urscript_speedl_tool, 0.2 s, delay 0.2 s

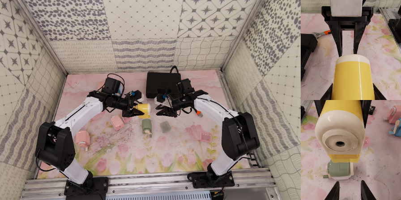R 45 742 416, -82 57 -3, -4 -1 100, 30. L -42 704 405, 86 52 2, 3 -2 -100, 47. Camera 906, 0 84 55, 100 0 0

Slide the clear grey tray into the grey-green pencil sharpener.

speedl(in_tool([-0.012, 0.001, -0.019, 0.00, 0.02, 0.03]), a=5) # right
rq_move(173) # right
speedl(in_tool([0.000, 0.002, 0.001, 0.00, 0.00, 0.00]), a=5) # left
rq_move(176) # left
